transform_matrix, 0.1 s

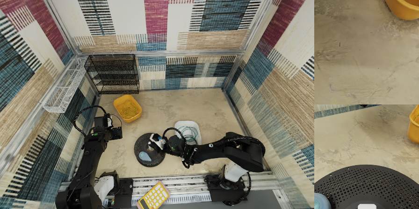R 193 95 125, 41 85 -34, 90 -44 0, 13. L 269 332 139, 55 6 -83, 10 -100 -1, 92. Camera -117 59 869, 63 -1 -78, -4 -100 -2
right matrix: 0.153 0.900 0.408 0.193 0.306 -0.436 0.846 0.095 0.939 -0.004 -0.343 0.125; gripper: 0.013
left matrix: 0.831 0.099 0.547 0.269 0.079 -0.995 0.060 0.332 0.550 -0.007 -0.835 0.139; gripper: 0.092

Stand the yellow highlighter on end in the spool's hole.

right matrix: 0.150 0.904 0.401 0.191 0.306 -0.428 0.850 0.098 0.940 -0.005 -0.341 0.105; gripper: 0.008
left matrix: 0.832 0.099 0.546 0.269 0.079 -0.995 0.060 0.332 0.549 -0.007 -0.836 0.139
